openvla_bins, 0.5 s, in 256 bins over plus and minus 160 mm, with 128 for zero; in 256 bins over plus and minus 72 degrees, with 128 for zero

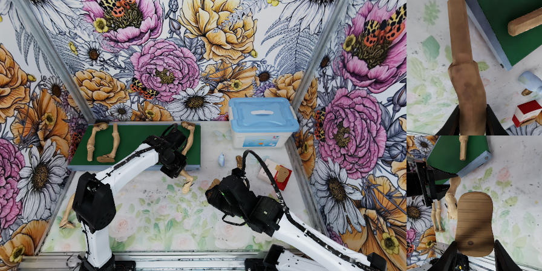R 34 215 726, -50 4 86, 72 57 39, 43. L -97 156 883, 25 50 83, 57 -77 30, 29. Camera 901, 0 -65 -76

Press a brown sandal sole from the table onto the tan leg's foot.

125 130 133 129 128 127 108 148 113 133 126 125 123 0
